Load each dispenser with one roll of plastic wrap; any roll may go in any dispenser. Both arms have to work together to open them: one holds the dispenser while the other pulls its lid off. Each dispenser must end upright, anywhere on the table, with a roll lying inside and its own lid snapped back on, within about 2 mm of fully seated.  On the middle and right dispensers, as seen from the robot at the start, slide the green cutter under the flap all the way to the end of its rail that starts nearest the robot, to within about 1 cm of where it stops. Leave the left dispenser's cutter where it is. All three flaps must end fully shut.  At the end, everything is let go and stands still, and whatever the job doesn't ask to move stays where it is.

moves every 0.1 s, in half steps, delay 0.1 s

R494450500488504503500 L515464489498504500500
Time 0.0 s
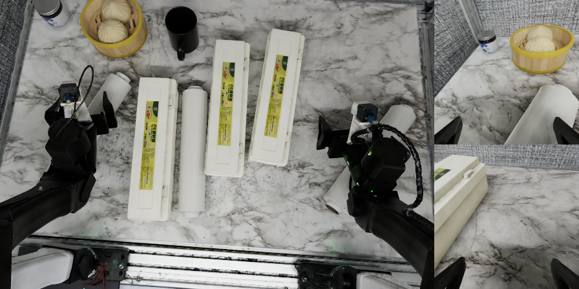C578 R575682304491546588600501510093 L419676314477536591597515518093

R488400501478508504500 L533426478496510498500
R448388504464514506500 L575426449496514496500
R406416500449520510500 L605448427494516494500
R370502481421526513500 L622502403484516497500
R369554465405534511500 L613530392476510500500
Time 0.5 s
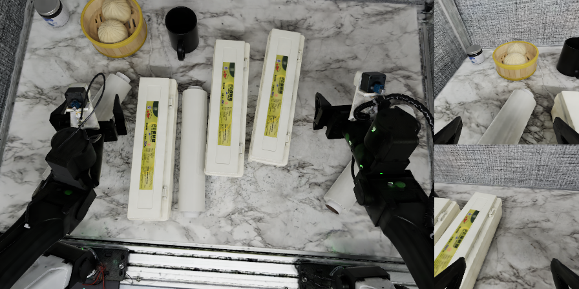C578 R562658310489551585599506509093 L435663307490534594599512506093

R393560461410540506500 L598532387478504502500
R413540462424540503500 L593522389482502501500
R453526463444536500500 L589510396486498501500
R478516467460530497500 L592494403490496497500
R496514470472522496500 L594488407494496496500
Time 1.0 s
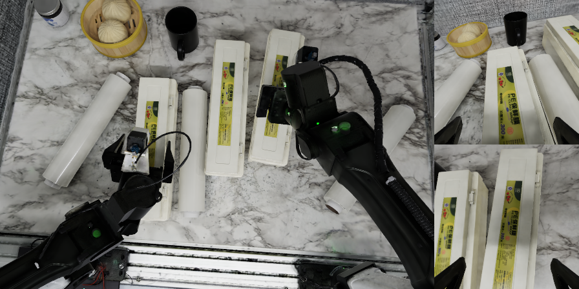C578 R538663309492581558599514494093 L460668285506545589598512487093

R498508478480516495500 L592492407494496496500
R499504486488510495500 L590494408494496498500
R501500492494508494500 L592492409496498496500
R504498496496506496500 L596490409496500496500
R504498498498504496500 L596490409496502496500
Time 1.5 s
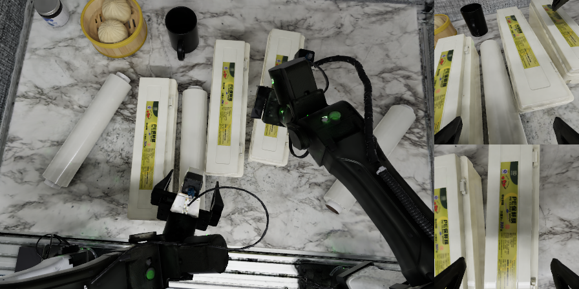C578 R536665305497588547598512484093 L490668262518552584596508474093

R502496500 L600490411496502496500
R502496502 L602490411498504496500
R500496502 L604490411498506498500
L606492410498508500500
L595492421498508500500
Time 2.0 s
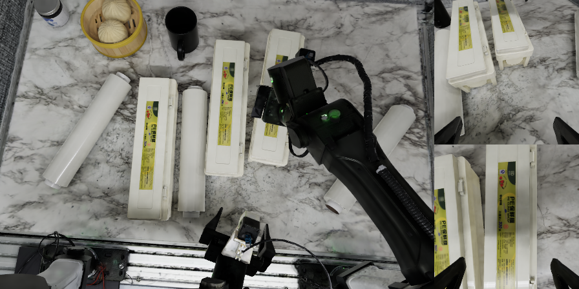C578 R536664306498588547598511483093 L516667241528555578594502465093

L582496432496508502500
L555500450498506506500
L540500463498504506500
L517502481501502508500
L501502492501500508500
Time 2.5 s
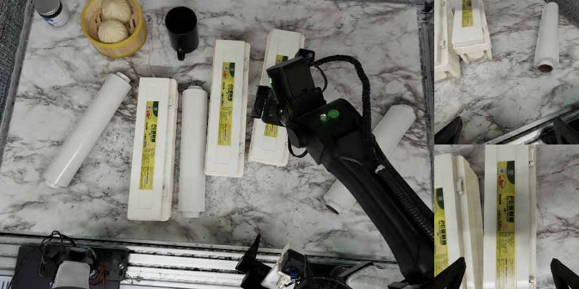C578 R536664305499588547598510482093 L533667229534557575591498460093

L494502498503500508500
L494502500502500506500
L494502500
L494502500
L496500500
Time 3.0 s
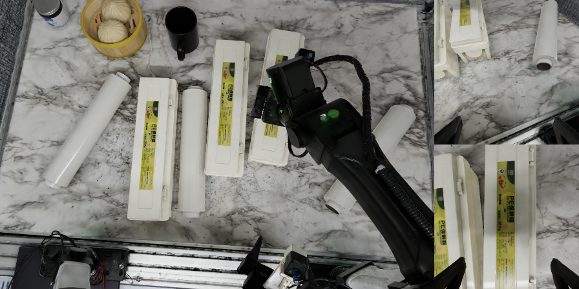C578 R536664305499588547598510482093 L533667228534558575591499459093

hold
hold
hold
hold
hold
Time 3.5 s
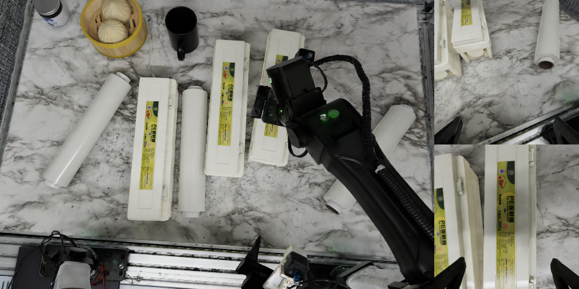C578 R536664305499588547598510482093 L532667228532558575591502459093

hold
R500514500498500498500
R500528498494500496500
R498540498490500495500
R498546498490500495500
R498544498490500495500
R500542498490500495500
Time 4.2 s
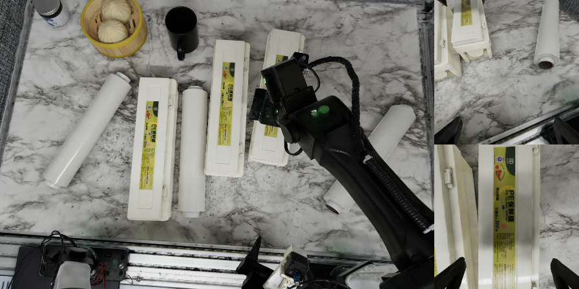C578 R536669305501590543598507482093 L532667228532558575591502459093

R500536498492500495500
R500532498492500497500
R500528498494500496500
R502526500494500496500
R500528500494500496500
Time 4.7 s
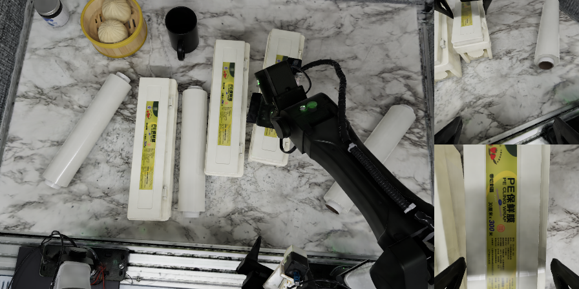C578 R536677305504593537598503482093 L532667228532558575591502459093

R500528500494500496500
R500518500
R500508500
hold
hold
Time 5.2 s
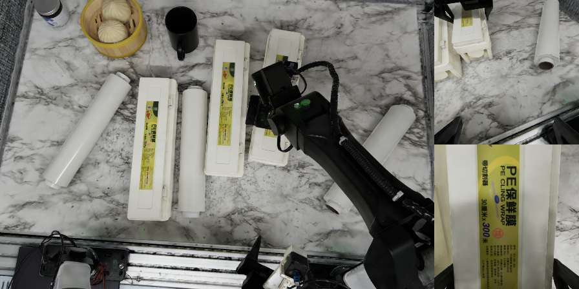C578 R536681305506594533598500482093 L532667228532557575591502459093

hold
R500500502500500500476
R500500502500500500476
R500500500500500500487
R500498500500500500487
R503484492500502500487
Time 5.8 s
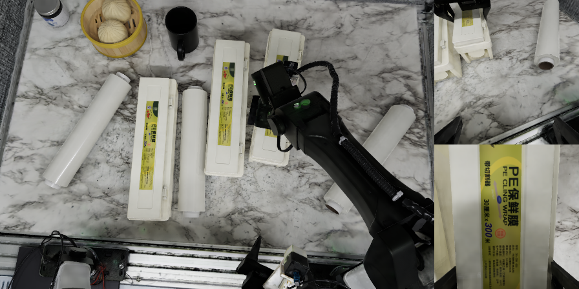C578 R536681305506594533598500482083 L532667228532557575591502459093

R507468481
R518468441500506500490
R529470400500508500490
R539474367500512500490
R545476363502514500490
R542482379504516500490
R543490391506516498490
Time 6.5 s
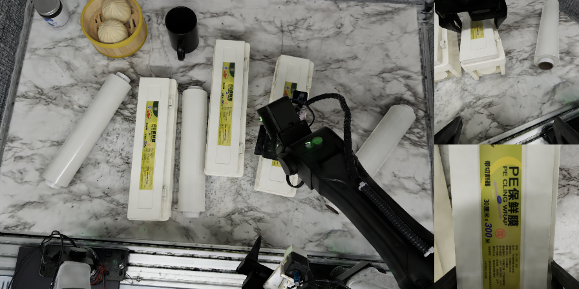C578 R540679284507595530598500480083 L532667228532557575591501459093

R535504427506514498490
R529518458506512498490
R521514487506510498490
R516508497506508498490
R514502495504506498490
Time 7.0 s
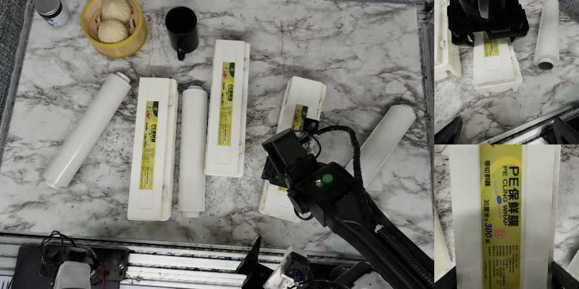C578 R544680273508595530597500475083 L532667228533557575591501459093

R514502493
R514502493
R514502493
R512500493 L501502538514498497500
R508498495 L503502576526496492500
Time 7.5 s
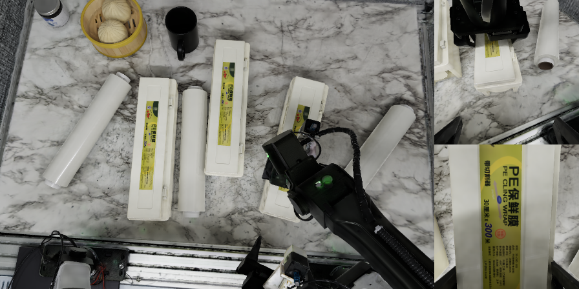C578 R544681272509594531596500473083 L533667228533557575591501459093

R504496498 L501534572530496492500
R502496498 L498556556528494492500
R502496500 L508566526523498488500
L511584507521500489500
L504584504518500493500
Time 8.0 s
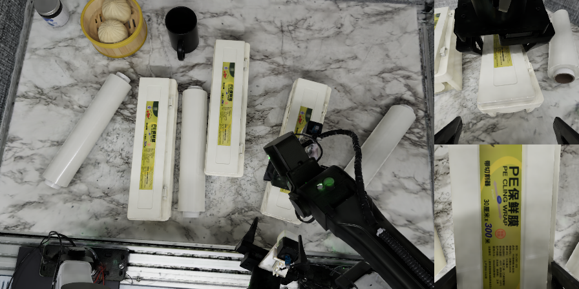C578 R545681271510595531596499472083 L532677238532544584593504462093

L504572502515498491500
L506546502511498489500
L502534502509498491500
L498518502508500495500
L494510502
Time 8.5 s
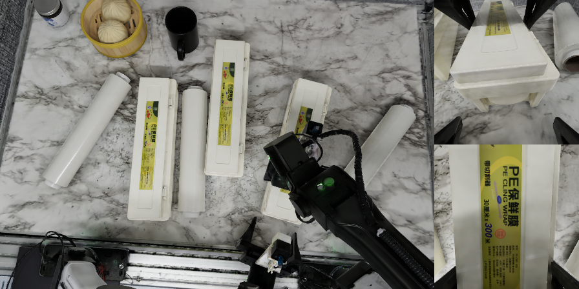C578 R545681271510594531596499472083 L533690238533537587593503464093

L492506503
L490506503
L490508501
L488508501
L490508501
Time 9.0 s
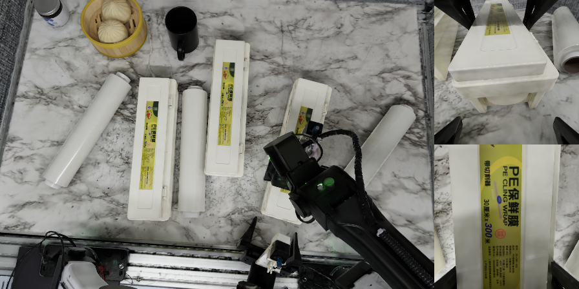C578 R545681271510594531596499472083 L533690238534535588593502464093

L494504500
hold
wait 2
L508500505500498498500
L517500511500496496500
L522502529500492494500
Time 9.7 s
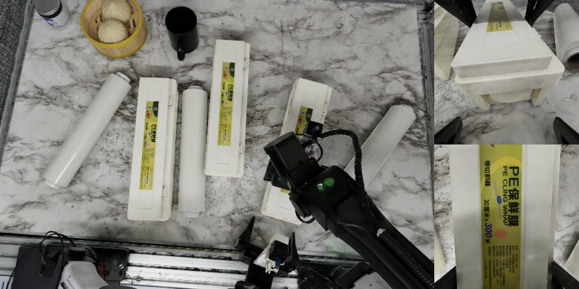C578 R545681271510594531596499472083 L533691238533535588593504463093

L527500544497488492500
L524498554497484492500
L522498557497484492500
L516500535498490494500
L509500519
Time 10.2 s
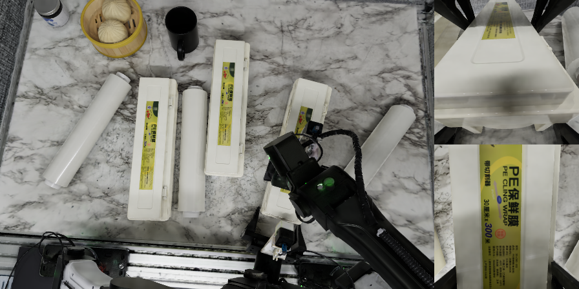C578 R545681272510594531596499472083 L536692245528534590595501470093

L505500508
L506498506
L506498506
L506498506
L504498506
L502500506
L498502506
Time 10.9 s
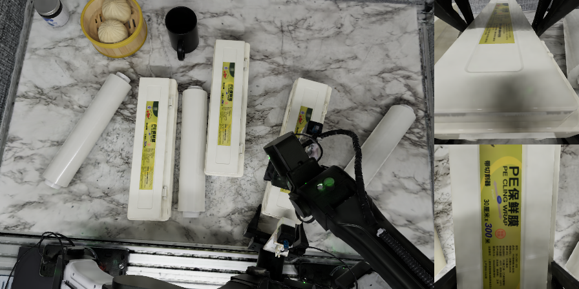C578 R545681272510594531596499472083 L537692247527534590596500471093

L500502502
hold
hold
hold
hold
